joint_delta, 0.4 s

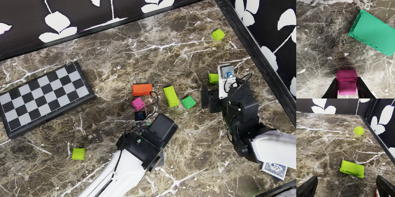R joints 2 89 21 40 15 -1, 374 -343 70, 86 -25 -45, -21 -97 14, 93. L joints -57 124 93 -51 -7 -41, 258 -54 28, 17 -5 -98, -27 -96 1, 30. Camera 132 -15 763, 36 -14 -92, -35 -94 0

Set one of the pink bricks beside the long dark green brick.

R505495505477505503460 L498506498501505498530
